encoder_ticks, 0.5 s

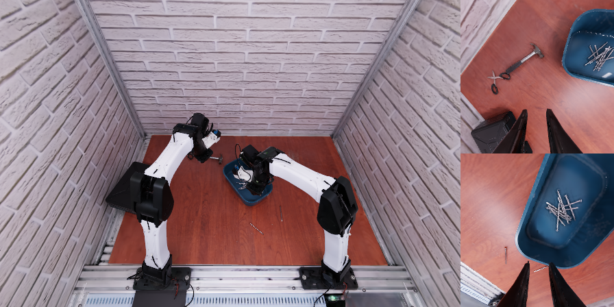R joints 40 113 98 -69 1 -20, 310 -51 119, 7 4 -100, 86 -52 4, 27. L joints -16 114 109 -65 -1 28, 446 178 178, 34 -9 -94, -67 -73 -17, 28. Camera -115 71 882, 64 -1 -77, -1 -100 1
2498,3336,3166,1259,2059,1825,27,1866,3341,3288,1314,2041,2368,28

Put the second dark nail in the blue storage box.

2676,3093,2761,1456,2091,2111,28,1866,3341,3288,1314,2041,2368,28
